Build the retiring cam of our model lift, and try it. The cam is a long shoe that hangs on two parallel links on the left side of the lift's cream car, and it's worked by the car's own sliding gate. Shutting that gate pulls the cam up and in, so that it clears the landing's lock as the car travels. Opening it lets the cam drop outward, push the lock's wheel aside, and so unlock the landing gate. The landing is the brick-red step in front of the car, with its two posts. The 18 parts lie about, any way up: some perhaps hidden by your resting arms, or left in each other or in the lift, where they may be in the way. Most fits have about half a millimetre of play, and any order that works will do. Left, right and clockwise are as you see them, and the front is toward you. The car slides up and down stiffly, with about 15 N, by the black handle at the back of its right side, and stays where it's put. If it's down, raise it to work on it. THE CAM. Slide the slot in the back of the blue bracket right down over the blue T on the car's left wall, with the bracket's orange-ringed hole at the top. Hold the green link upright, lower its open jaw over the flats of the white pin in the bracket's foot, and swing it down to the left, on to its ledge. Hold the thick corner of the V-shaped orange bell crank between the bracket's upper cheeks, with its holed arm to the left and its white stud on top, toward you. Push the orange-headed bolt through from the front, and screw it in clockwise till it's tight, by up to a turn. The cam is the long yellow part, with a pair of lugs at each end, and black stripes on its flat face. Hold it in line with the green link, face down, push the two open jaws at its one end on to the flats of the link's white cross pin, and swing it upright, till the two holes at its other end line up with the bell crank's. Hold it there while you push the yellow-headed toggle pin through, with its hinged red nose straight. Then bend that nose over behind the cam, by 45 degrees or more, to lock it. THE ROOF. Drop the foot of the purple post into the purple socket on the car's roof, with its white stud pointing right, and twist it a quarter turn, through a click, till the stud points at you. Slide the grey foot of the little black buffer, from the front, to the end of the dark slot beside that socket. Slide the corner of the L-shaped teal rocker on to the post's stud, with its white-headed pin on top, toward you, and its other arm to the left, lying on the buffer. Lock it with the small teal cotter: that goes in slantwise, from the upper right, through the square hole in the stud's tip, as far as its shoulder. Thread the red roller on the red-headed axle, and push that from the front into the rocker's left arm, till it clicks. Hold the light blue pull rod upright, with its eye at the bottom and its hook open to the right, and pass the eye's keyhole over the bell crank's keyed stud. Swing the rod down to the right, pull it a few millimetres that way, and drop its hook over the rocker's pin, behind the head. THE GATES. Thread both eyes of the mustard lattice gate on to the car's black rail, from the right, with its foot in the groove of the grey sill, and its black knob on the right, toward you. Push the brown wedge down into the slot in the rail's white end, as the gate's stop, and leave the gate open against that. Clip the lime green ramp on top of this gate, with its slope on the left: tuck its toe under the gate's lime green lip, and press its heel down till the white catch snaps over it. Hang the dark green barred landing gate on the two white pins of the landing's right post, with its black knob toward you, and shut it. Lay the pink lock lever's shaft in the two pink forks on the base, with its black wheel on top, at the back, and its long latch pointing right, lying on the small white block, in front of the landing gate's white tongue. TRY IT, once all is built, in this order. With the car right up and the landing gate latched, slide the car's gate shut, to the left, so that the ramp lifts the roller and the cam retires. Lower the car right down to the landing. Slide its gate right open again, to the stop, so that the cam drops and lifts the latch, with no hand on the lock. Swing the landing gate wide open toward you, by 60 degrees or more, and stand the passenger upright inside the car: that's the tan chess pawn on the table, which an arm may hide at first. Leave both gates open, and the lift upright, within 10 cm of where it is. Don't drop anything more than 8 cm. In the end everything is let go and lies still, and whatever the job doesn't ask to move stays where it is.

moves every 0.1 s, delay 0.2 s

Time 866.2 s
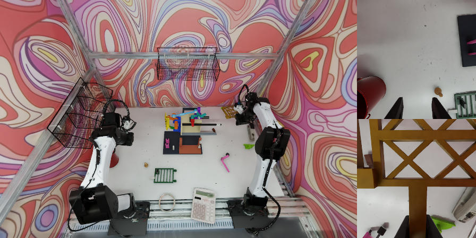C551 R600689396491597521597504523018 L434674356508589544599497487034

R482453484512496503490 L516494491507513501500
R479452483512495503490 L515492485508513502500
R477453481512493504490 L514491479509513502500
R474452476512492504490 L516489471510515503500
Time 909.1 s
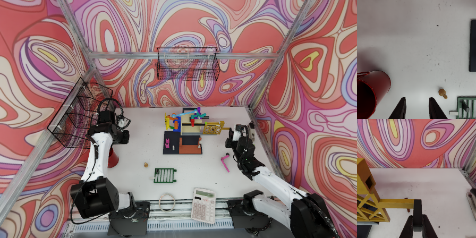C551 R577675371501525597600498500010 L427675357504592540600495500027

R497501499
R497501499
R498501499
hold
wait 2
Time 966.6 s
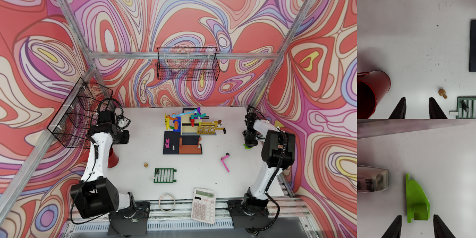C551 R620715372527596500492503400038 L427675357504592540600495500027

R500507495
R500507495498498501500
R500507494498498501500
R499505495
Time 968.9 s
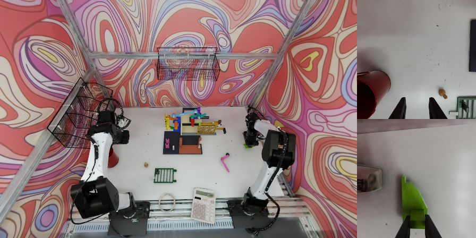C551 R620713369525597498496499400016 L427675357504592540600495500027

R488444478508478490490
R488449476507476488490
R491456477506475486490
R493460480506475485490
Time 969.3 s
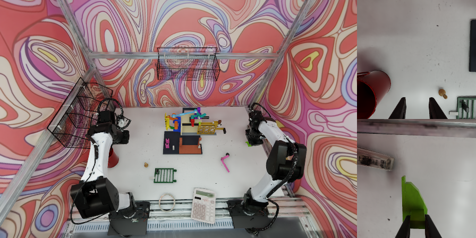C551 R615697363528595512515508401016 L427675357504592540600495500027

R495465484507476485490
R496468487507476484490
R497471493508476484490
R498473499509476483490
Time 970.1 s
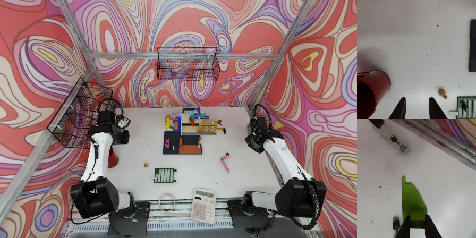C551 R610684354535587535562506422016 L427675357504592540600495500027

R499473522511477480490
R498472524512478480490
R498470527512478480490
R498468528513479480490
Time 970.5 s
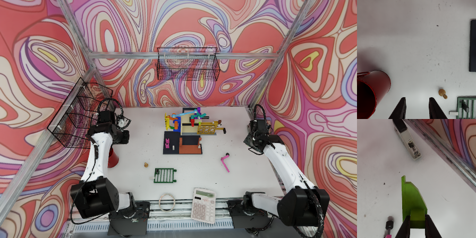C551 R609682356536582545578500437016 L427675357504592540600495500027

R497466529513480479490
R495464529514480479490
R494460529514481478490
R494458528515481478490
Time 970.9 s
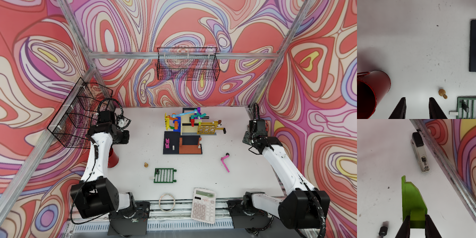C551 R607678363536573558590487459016 L427675357504592540600495500027

R493454526516482477490
R492453524516483477490
R490449522516484477490
R490447520517484477490
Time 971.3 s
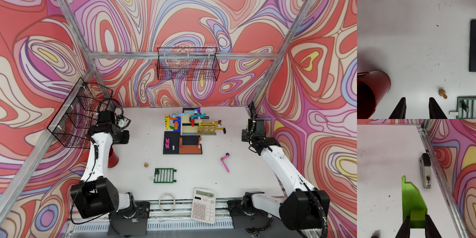C551 R605673369536565567593474476016 L427675357504592540600495500027

R489444517517485477490
R487442514518485477490
R490451509516490484490
R495461506514495490490
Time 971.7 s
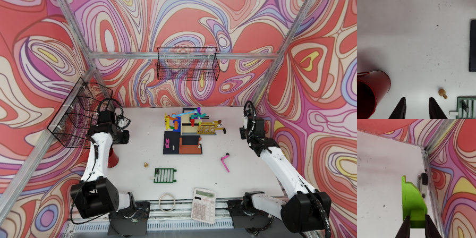C551 R600664374533551579588454493016 L427675357504592540600495500027

R499470503512499495490
R500475502511501498490
R500476502511501499490
R499476502511501500490
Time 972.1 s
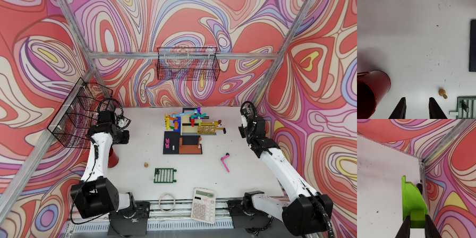C551 R599661375532546582584447497016 L427675357504592540600495500027

R499478502510501501490
R500483502507501501490
R500491501504501501490
R500496501
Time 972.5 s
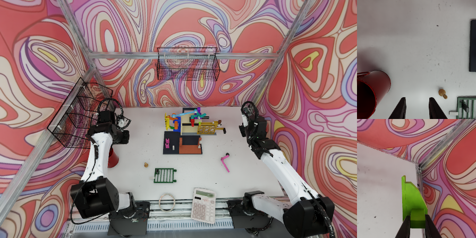C551 R599655375533540586584447492016 L427675357504592540600495500027

R500498501
hold
hold
hold
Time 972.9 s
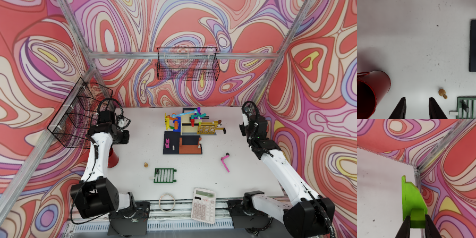C551 R599655376534538586584447491017 L427675357504592540600495500027

R494489500502496494490
R488478500504492487490
R482468498506489481490
R481463496508488478490
R481463494508488477490
R481465492507488475490
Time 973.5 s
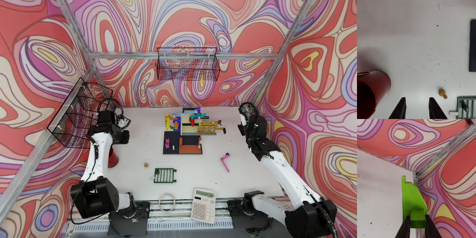C551 R594648375529530591578437496017 L427675357504592540600495500027

R478471490506488474490
R477475489505488474490
R475482488504488474490
R474488488503489474490
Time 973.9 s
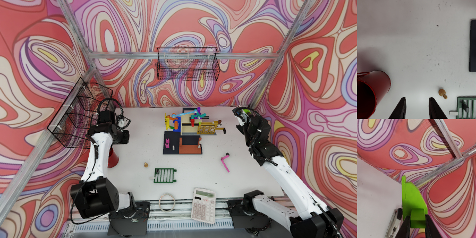C551 R587638373522518596564423499017 L427675357504592540600495500027

R471495488503489473490
R470498489503488473490
R469504490502488473490
R469506491502488474490
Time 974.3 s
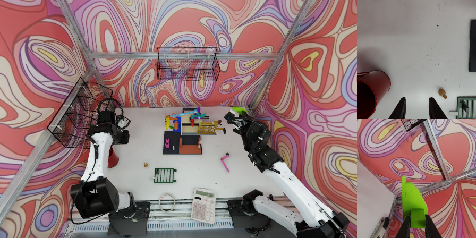C551 R576633368509508599542409503017 L427675357504592540600495500027

R466511491503488474490
R464515492503488474490
R463519492503487474490
R463519492503487475490
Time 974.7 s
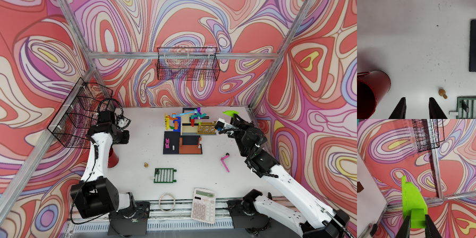C551 R565635365496505600519402505017 L427675357504592540600495500027

R465521492503488476490
R464523492503488477490
R469523493502490479490
R473522494502491482490
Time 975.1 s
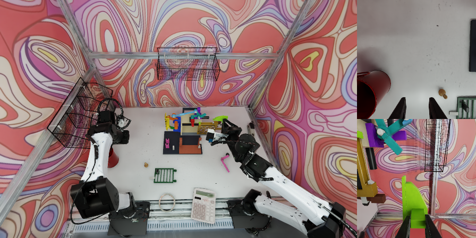C551 R554640361482504598497400503017 L427675357504592540600495500027

R481517498502493486490
R485514502502495488490
R490511510501496491490
R491510515500497494490
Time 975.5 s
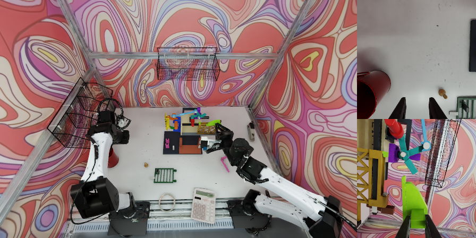C551 R548644360476505597484401501017 L427675357504592540600495500027

R494508518500497495490
R496505518500498497490
R496499516501498498490
R495495510502497499490
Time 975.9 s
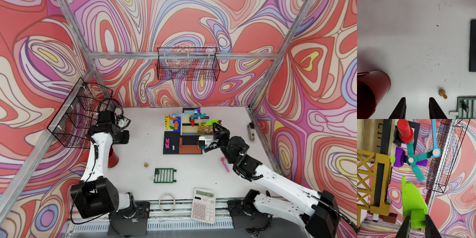C551 R546648364475507597479402502017 L427675357504592540600495500027

R495493509502497500490
R496494510502498500490
R496495512
R497496513
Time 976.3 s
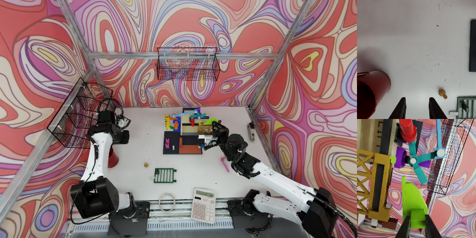C551 R546648366475507596479402501017 L427675357504592540600495500027

R497496511
R497495508
R497496505
R497496504
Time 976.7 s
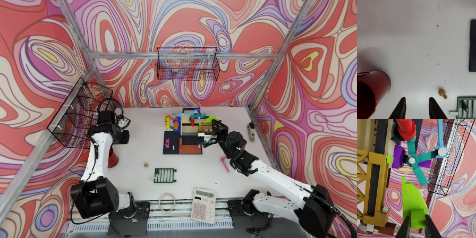C551 R546648369475507597479402501017 L427675357504592540600495500027

R497497504
R498498503
R499499502
hold
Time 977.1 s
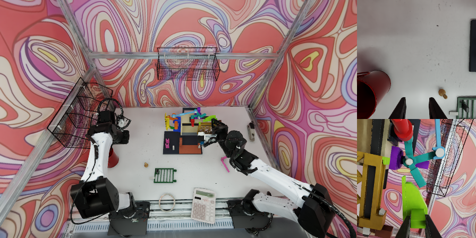C551 R545647370474506596479402500017 L427675357504592540600495500027

hold
hold
hold
hold
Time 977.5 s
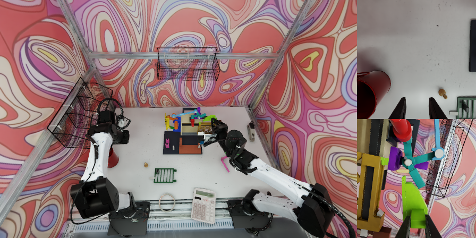C551 R545647370473506596479402500017 L427675357504592540600495500027

R502503501500502500490
R504506503500504500490
R503510503500503500490
R501513503
R501515502
R501519501
R501521500498502499490
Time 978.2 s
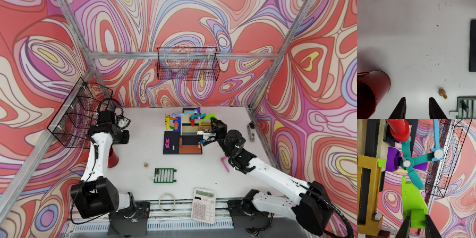C551 R544647371474504596480402498017 L427675357504592540600495500027

R501521500498502499490
R501520500498502499490
R502516500498502499490
R503514499498502499490
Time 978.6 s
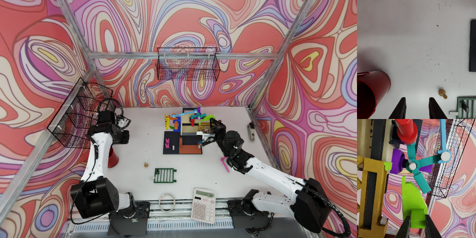C551 R544650372474504597480402498017 L427675357504592540600495500027

R503512498498502499490
R503513498498502499490
R503513498497502499490
R503514498497502498490
